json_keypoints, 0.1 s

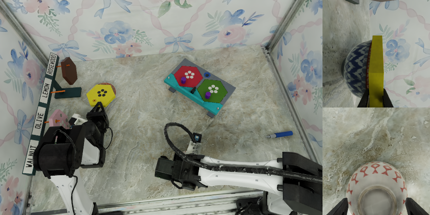R 178 -57 70, 44 -18 -88, -35 -94 1, 74. L 450 292 73, 99 0 -14, 14 0 99, 15. Camera 3 52 853, 47 -2 -88, -9 -100 -2
{"right": {"points": [125.2, -35.2, 175.1, 194.6, -12.4, 68.9, 161.5, -100.8, 70.2]}, "left": {"points": [330.7, 291.7, 90.2, 452.0, 291.7, 91.0, 447.1, 291.5, 55.9]}}

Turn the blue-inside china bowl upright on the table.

{"right": {"points": [125.2, -35.0, 175.1, 194.9, -12.3, 68.8, 161.5, -101.0, 70.3]}, "left": {"points": [330.1, 291.9, 90.1, 450.2, 291.6, 81.2, 447.1, 291.5, 61.5]}}
